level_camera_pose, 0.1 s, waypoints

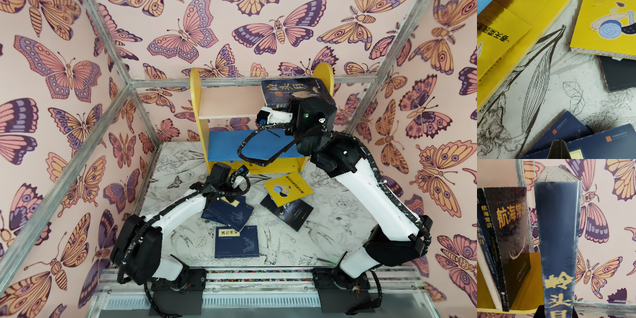R 161 355 507, 1 8 100, 2 -100 8, 13. L -13 734 451, 49 71 51, 63 12 -77, 0. Camera 883, -1 77 64, 100 2 0
R540589377501508600502400508013 L497683363549571551563512423000

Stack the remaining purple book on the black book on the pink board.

R539594385500510599497401510000 L497683363549571550562512422000
